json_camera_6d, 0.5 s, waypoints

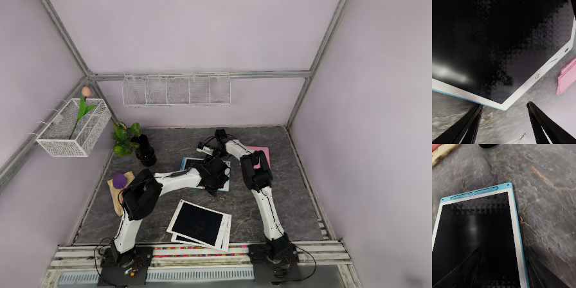R -59 104 1020, -67 48 57, 20 -62 76, 68. L 27 216 918, 36 39 85, 63 -77 9, 71. Camera 874, 0 -64 -77
{"right": {"position": [-0.059, 0.104, 1.020], "rotation": [-0.713, -0.621, -0.326, 0.197, -0.623, 0.757], "gripper": 0.068}, "left": {"position": [0.027, 0.216, 0.918], "rotation": [-0.690, -0.496, 0.526, 0.627, -0.774, 0.093], "gripper": 0.071}}

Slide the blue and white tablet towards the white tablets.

{"right": {"position": [-0.075, 0.130, 0.990], "rotation": [-0.717, -0.585, -0.380, 0.061, -0.594, 0.802], "gripper": 0.067}, "left": {"position": [0.037, 0.204, 0.907], "rotation": [-0.786, -0.439, 0.436, 0.493, -0.870, 0.013], "gripper": 0.071}}
